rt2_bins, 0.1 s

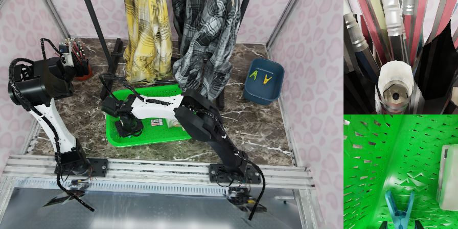R 154 140 28, 2 20 -98, 50 -85 -16, 31. L 492 425 91, 96 0 -30, 1 -100 1, 92. Camera -188 -47 857, 47 0 -88, 4 -100 2

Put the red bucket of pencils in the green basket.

0 128 128 144 128 128 128 168 125 127 139 127 130 128 115
